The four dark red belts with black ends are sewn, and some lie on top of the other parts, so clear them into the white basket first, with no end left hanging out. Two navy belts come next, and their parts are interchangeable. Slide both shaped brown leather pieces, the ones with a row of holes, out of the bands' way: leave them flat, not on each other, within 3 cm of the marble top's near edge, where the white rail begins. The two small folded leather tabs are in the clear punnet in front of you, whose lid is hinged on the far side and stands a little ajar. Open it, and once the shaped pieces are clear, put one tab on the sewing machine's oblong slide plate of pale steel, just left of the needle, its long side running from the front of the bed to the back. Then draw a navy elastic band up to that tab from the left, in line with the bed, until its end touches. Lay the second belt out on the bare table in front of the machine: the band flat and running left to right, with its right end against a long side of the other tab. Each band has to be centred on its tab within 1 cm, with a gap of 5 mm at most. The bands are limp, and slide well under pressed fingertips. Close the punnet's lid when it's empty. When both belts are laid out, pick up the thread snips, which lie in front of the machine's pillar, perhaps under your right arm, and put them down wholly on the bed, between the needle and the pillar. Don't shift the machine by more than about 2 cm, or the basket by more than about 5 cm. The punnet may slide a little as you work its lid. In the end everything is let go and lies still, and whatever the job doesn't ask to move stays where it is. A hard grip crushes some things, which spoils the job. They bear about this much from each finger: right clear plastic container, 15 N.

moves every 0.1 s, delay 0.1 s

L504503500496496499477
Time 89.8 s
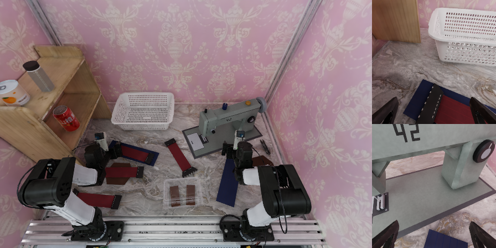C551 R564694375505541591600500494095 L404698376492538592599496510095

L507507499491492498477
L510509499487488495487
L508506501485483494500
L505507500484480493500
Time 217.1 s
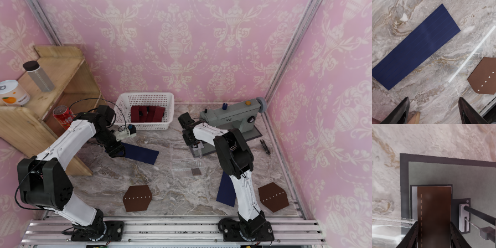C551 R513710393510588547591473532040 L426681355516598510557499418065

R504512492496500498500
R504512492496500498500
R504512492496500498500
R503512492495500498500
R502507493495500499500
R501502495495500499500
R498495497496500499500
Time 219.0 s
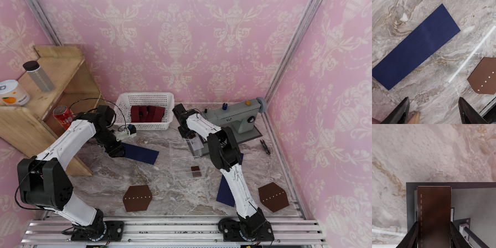C551 R507708403513590541590472534040 L426681355516598510557499418065

R487481508503500502500
R487481507503500502500
R488482505503500502500
R490482501502500502500
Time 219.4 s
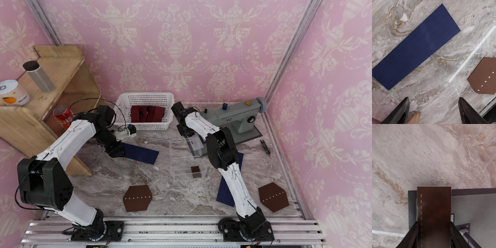C551 R506707406512590541590472534040 L426681355516598510557499418065

R492482500502500502500
R492482500503500502500
R492483500503500502500
R492483500503500502500
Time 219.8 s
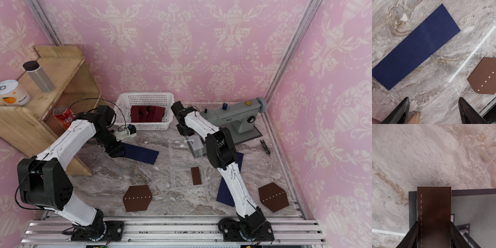C551 R506707405513591540590472534040 L426681355516598510557499418065

R492483501504500502500
R493485501503500502500
R496488501503501502500
R499488502503501502500
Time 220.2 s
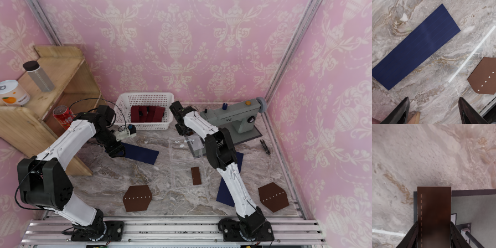C551 R503706405512590541590473535040 L426681355516598510557499418065

R500490502
R501490502
R501491502
R501496501
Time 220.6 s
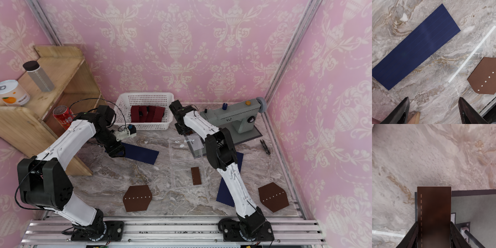C551 R503703406511590543590473533040 L426681355516598510557499418065

R502502500
R502505499
R502505499
R501503500
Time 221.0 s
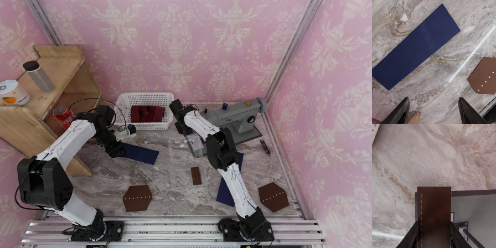C551 R503703405510590543590473533040 L426681355516598510557499418065

R501502500
R501502500
R501502500
R501502500
R500502500
R500502500
R500502500 L514502494501503499495
R501502500 L528505489502505497495
L528505488503505496491
L533503486504505494491
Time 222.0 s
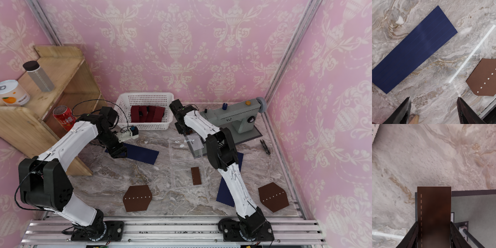C551 R503703405510590543590473533040 L431684352517598509553498415058

L536501487505505493491
L541503486506505492491
L546503485505506491491
L545504486505505491491
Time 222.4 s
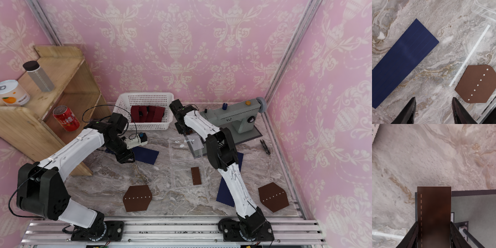C551 R503703405510590543590473533041 L442686346523597510546499411045

L543503488505505491491
L544503487505505490491
L544502486505505490492
L545502487505505489495
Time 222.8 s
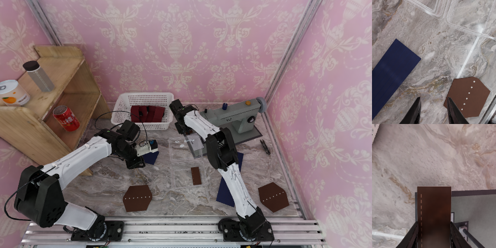C551 R503703405510590543590473533041 L454689341530595511538499408032

L546502487505505489500
L546502487505505489500
L545501487505505489500
L546500488504505489500
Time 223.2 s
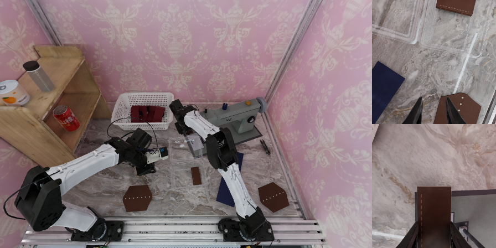C551 R503703405510590543590473533041 L467691335537592511530499405031

L546501488504505489500
L546502488503505489500
L546507486502506490500
L546508486501506490500
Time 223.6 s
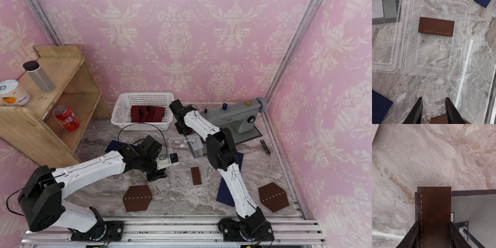C551 R503703405510590543590473533041 L480692330546588511523500403031

L544507487502505490500
L533504492501503491500
L529504494501502492500
L525504495501502493500
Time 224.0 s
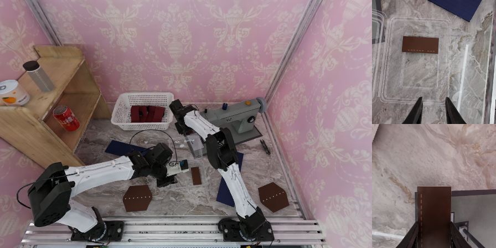C551 R503703405510590543590473533041 L491694326552585509517500401031

L524505494501503494500
L522505493500503495500
L519504494500502495500
L516503495500502496500
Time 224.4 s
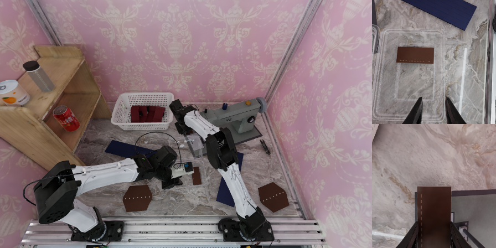C551 R503703405510590543590473533041 L496696324555583508515500401031

L515502496500502496500
L514503496500502496500
L515503496500502496500
L515502496500502496500
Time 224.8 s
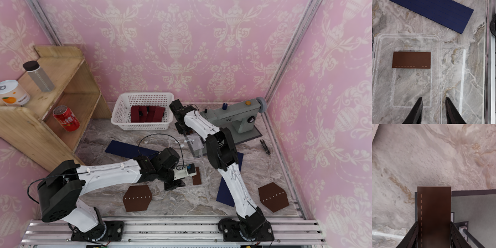C551 R503703405510590543590473533041 L499697323557582507513500401031

L512501497500501496500
L509500499500501497500
L507499500
L506500499
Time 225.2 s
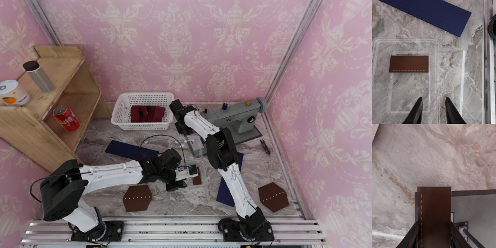C551 R503703405510590543590473533041 L500697322558581507512499401031

L506500499
L506500499
L505500499
L504499499
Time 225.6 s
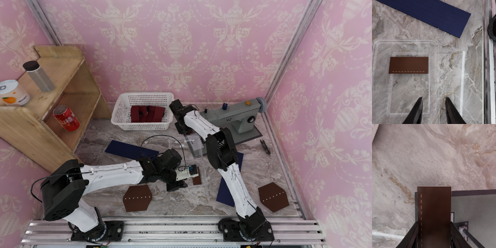C551 R503703405510590543590473533041 L501697322558581506512499401031

L502499500
hold
hold
hold
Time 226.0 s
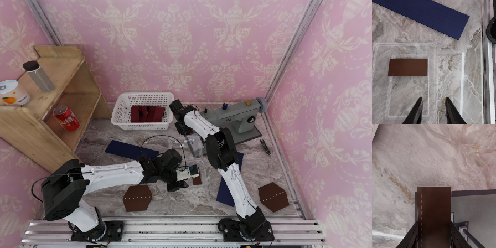C551 R503703405511590543590473533041 L502697322559580506511499401031

hold
L500509499500500500495
L500518499500500500495
L499529498
L498536497
L499531496
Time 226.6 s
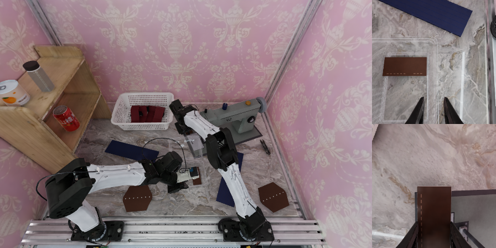C551 R503703405511590543590473533041 L501705321558581505511498401026

L501523496
L501510490502500497500
L500503485503500498500
L497499480
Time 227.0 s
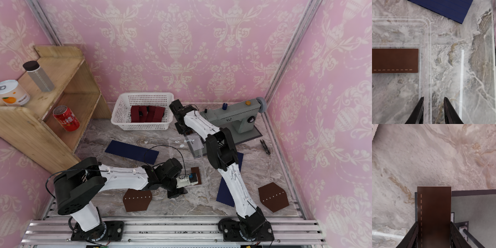C551 R503703405511590543590473533041 L501711317558581504510497401026

L496496479
L495492481503498498500
L494492482502497498500
L494493484502497498500
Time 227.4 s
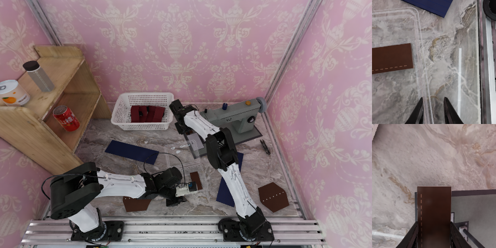C551 R503703405511590543590473533041 L499712309558581503508498400026

L495493486502497499500
L496494489503497499500
L497494495503497499500
L496495497502497499500
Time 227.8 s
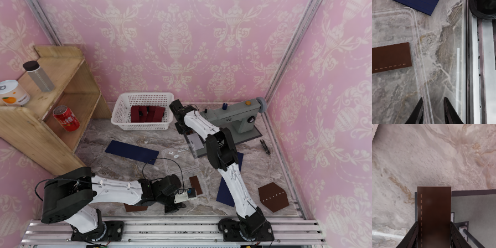C551 R503703405511590543590473533041 L499712304558581503508498400026

L496495498502497499500
L495495496502498499500
L495495494502498499500
L495495494502498499500
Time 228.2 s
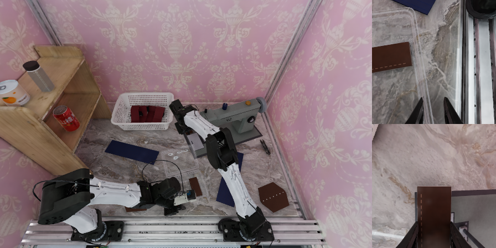C551 R503703405511590543590473533041 L498711302559581504509498400026

L496496496502498499500
L497496499502498499500
L497496502502498499500
L497496502502498499500
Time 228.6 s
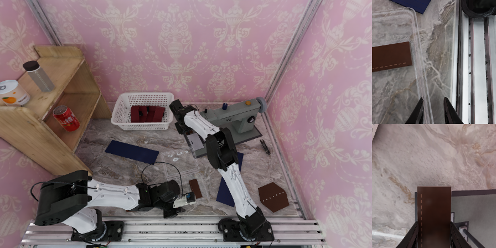C551 R503703405511590543590473533041 L498711300559581504510498400026

L497496502503498499500
L497496502503499500500
L497496503
L498497503
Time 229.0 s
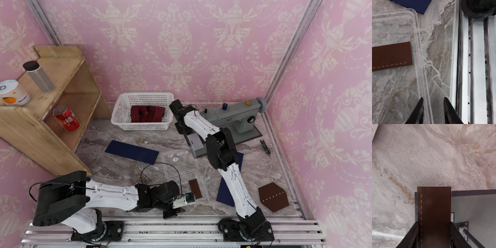C551 R503703405511590543590473533041 L498710300560580505510499401026

L498499502
L498501500
L498501500
hold
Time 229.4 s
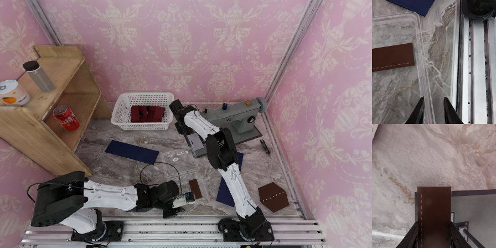C551 R503703405511590543590473533041 L497710300559580506511500401026

hold
hold
hold
hold
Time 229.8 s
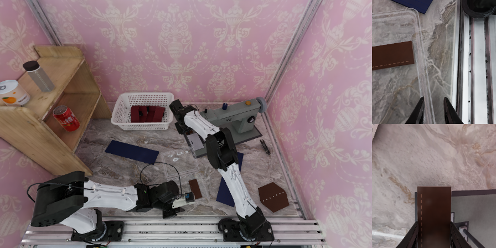C551 R503703405511590543590473533041 L497710300559581506510500401026

R503501494 L501499499
R506503489 L501499498
R510502481 L500500496
R509487481503500502500 L500500494
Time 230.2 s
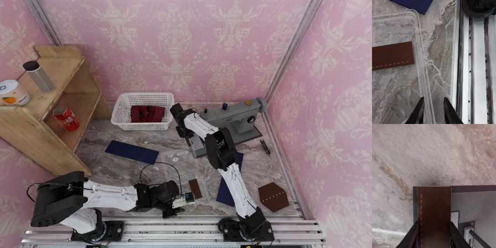C551 R507713400515592537589472535041 L497710300559581506510500400026

R507473485507500505500 L499501492
R508475484507500504500 L498501492
R503478493507500505500 L498502494
R503483497507500504500 L499502496
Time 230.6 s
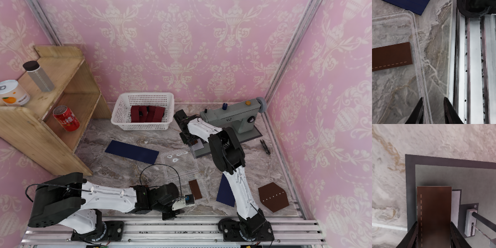C551 R511712392514592537589472535041 L497710298559580506509501400026

R502486500507500504500 L499502498
R505488498506500504500 L499502499
R503484501506500504500 L499502499
R502487501504500503500 L499502499
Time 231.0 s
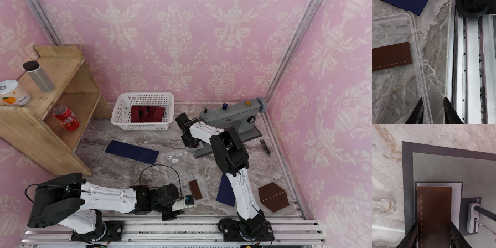C551 R512713391513591540590472534041 L497710298559581506509501400026

R502489501503500502500 L499501499
R503492501503500502500
R504494500503500502500
R506497500
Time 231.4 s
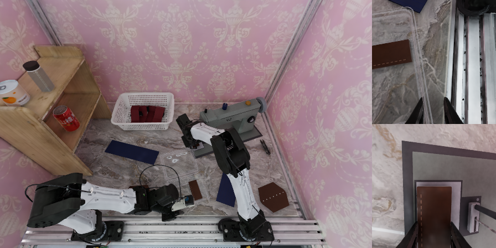C551 R512713391511590542590473534041 L497710298559581506510500401026

R507499499
R507499499
R507499499
R506499499
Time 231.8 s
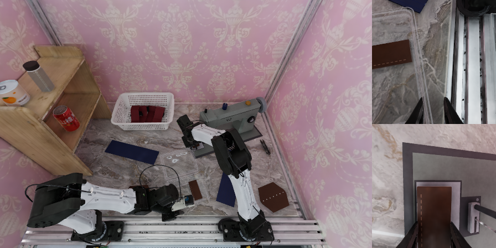C551 R512713391510589544590473533041 L497710298559581506510500401026

R507499499
R506499499
R506499499
R504499498
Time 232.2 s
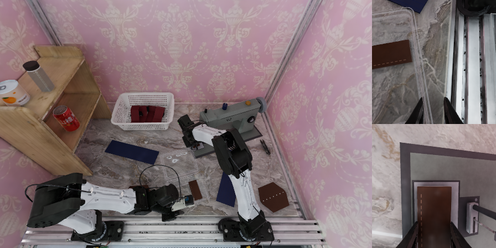C551 R514713391510589544591473533041 L497710298559581506510500401026

R500499497
R498499497
R498499497
R498499497
R498499498
R498499498
R499499498
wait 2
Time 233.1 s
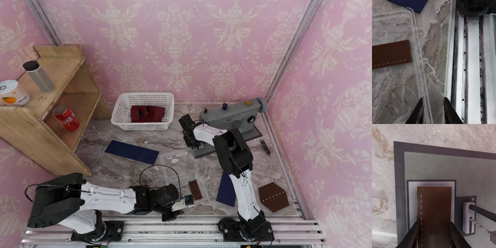C551 R515713391511589544591473533041 L497710298559581506510500401026

hold
hold
hold
hold
R499499501500500500514
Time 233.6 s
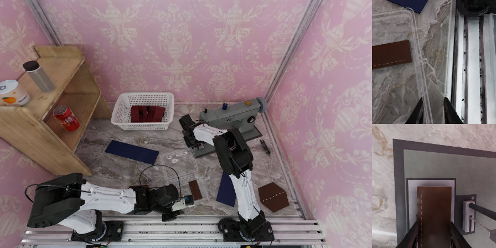C551 R515713391511589543591473533041 L497710298559581506510500401026

R499499501500500500512
R498499501500500501507
R498501502
R498500502
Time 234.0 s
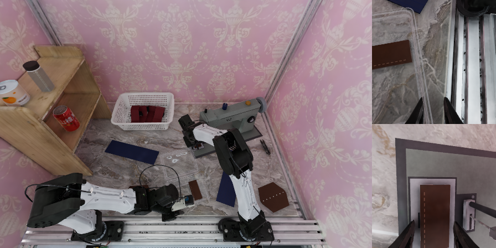C551 R514713390511589543590473533052 L497710298559581506510500401026

R498500502
R493484499
R488468496
R479451501501497501500
R468437509503494502500
R464441505504487503500
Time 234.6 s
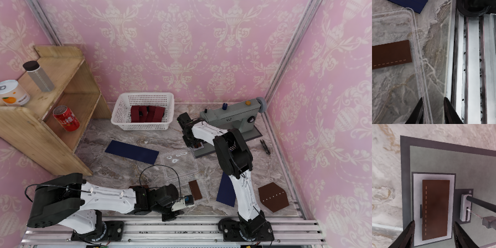C551 R509701391510590543589473537052 L497710298559581506510500401026

R468456494502481503500
R476478480498477501500
R476483477497474502500
R477482479498473504500
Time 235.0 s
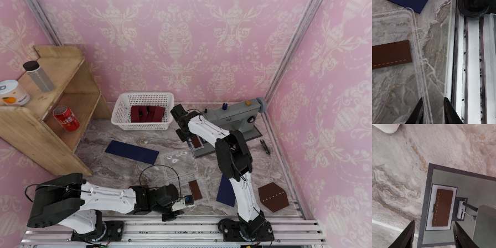C551 R503695387502591542581474552052 L497710298559581506510500401026

R478480480499472506500
R481480483499471507500
R482480484499471508500
R483480486499471508500
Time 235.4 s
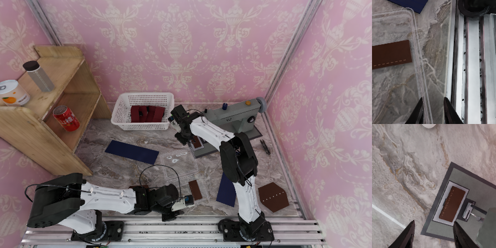C551 R498691380487593536564480574052 L497710298559581506510500401026

R485480486499471508500
R487481485498471507500
R489482484498471507500
R489484482497471506500
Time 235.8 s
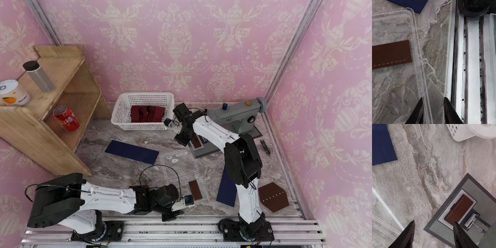C551 R496688375475593526543486589052 L497710298559581506510500401026

R487482482497470507500
R487481482497470507500
R486480482498470508500
R487484481497471507500
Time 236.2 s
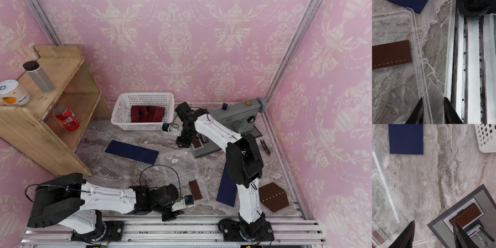C551 R494686370468594515521492597052 L497710298559581506510500401026

R488488479496471506500
R489490479496472505500
R490495481496475504500
R491501483495478503500
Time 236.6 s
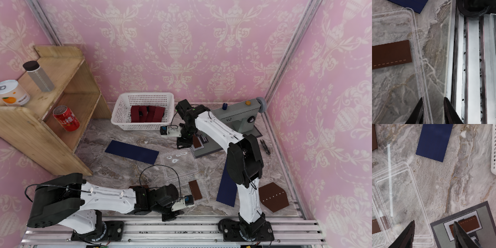C551 R492682365463593504496494600052 L497710298559581506510500401026

R492503488495485503500
R493502490496487503500
R492500490496488503500
R491499490496487503500
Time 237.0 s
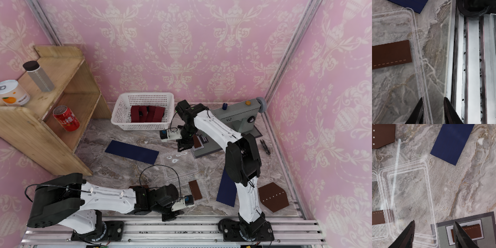C551 R492682362463593496483497598052 L497710298559581506510500401026

R491500490496486503500
R491501489496488503500
R492502491496491503500
R492501493497494503500
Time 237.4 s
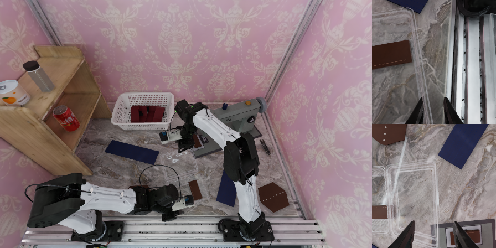C551 R492682360463593491473499596052 L497710298559581506510500401026

R491501496497496503500
R491501497498497503500
R491501497498498503500
R491501497498498503500
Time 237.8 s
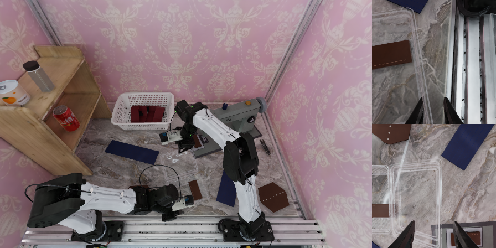C551 R492682359463592490472499596052 L497710298559581506510500401026

R492501498498498503500
R495500499
R498500500
hold
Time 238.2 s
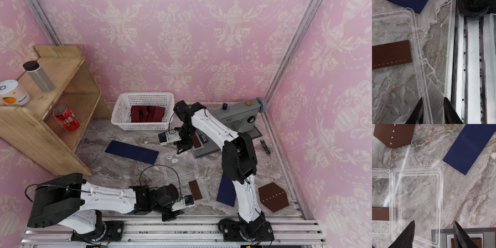C551 R490683359461591487470500595052 L497710298559581506510500401026

hold
hold
hold
R498508503500500500495 L500500501
R496516505500500500495 L500500502
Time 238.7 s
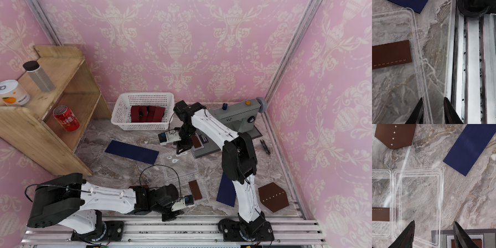C551 R490683359461591487470500595050 L497710298559581506510500401026

R494525506500500500493 L500500503
R494533505500500500493 L501500504
R496535502500500499493 L501500504
R497533501 L501500503
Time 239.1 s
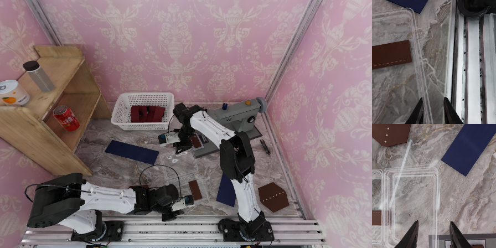C551 R489690360461591486470501595040 L497710298559581506510500401026

R497528501 L501500502
R498524502 L501500502
R500520498 L501500502
R502516493
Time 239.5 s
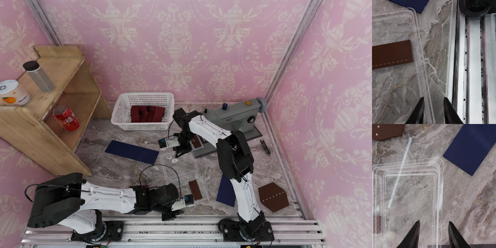C551 R488697360461591487469501595039 L496710298559581507510501401026

R503507490
R503494489
R502480490503501501500
R504472488503502501500
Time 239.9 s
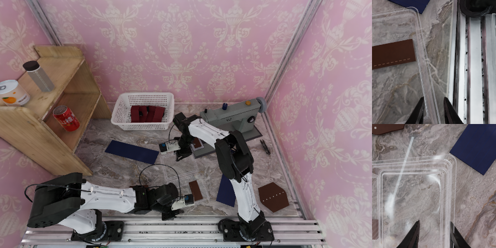C551 R489700357462591485468503595039 L497710299559580506510501401026

R506467485502502501500
R508466481
R511468476 L499502500
R512470473499502498500 L499502500
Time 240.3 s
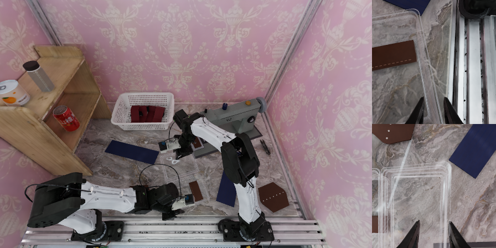C551 R489690354460591488468498595039 L497710298559580506510500400026

R513474468498502498500
R515478465498502497500
R513487472497502497500
R514492472497502496500
